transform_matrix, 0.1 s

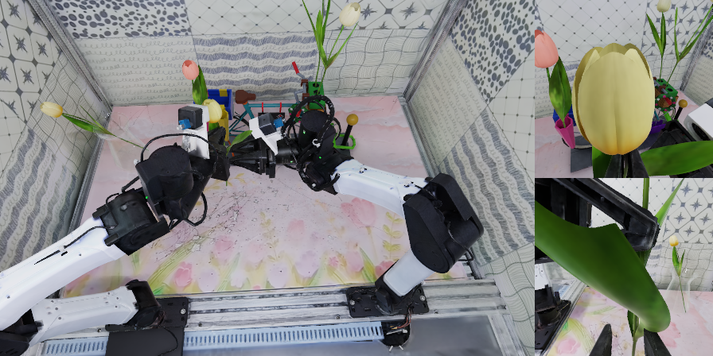R 277 61 305, -4 100 2, 100 4 2, 22. L 277 81 381, 93 -34 -15, -34 -94 8, 2. Camera -117 2 858, 51 -2 -86, -5 -100 -1
right matrix: -0.021 0.999 -0.045 0.277 -0.019 0.045 0.999 0.061 1.000 0.022 0.018 0.305; gripper: 0.022
left matrix: 0.167 -0.336 0.927 0.277 0.019 -0.939 -0.344 0.081 0.986 0.075 -0.150 0.381; gripper: 0.002

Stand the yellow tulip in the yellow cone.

right matrix: -0.019 0.999 -0.032 0.280 -0.030 0.031 0.999 0.069 0.999 0.020 0.029 0.309
left matrix: 0.167 -0.336 0.927 0.277 0.018 -0.939 -0.343 0.081 0.986 0.074 -0.151 0.381; gripper: 0.000
